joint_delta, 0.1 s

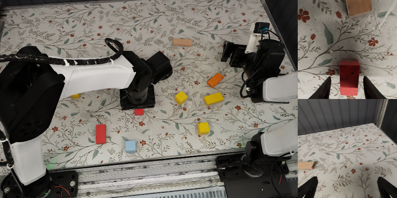R joints -9 85 19 48 -4 5, 376 -348 101, 94 -6 -34, -11 -99 -12, 96. L joints -56 112 75 -48 -8 -55, 227 14 25, 16 2 -99, 0 -100 -2, 53. Camera -114 11 708, 46 -5 -88, -10 -100 0

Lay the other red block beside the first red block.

L501461552420502499501
